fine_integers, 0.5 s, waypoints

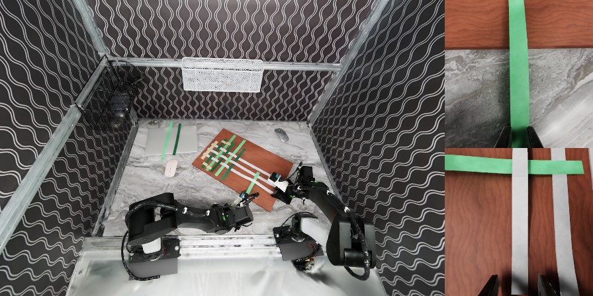R 191 -257 31, 36 44 -82, 76 -64 -1, 34. L 118 -52 31, 46 -39 -79, -65 -76 0, 14. Camera -142 83 885, 59 -11 -80, -12 -99 4
19096,-25702,3113,-25163,-11633,-7756,3393,11766,-5217,3086,26135,-9619,8864,1403

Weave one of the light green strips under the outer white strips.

23870,-29677,5171,-25125,-11683,-7731,3414,11766,-5217,3086,26135,-9619,8866,726
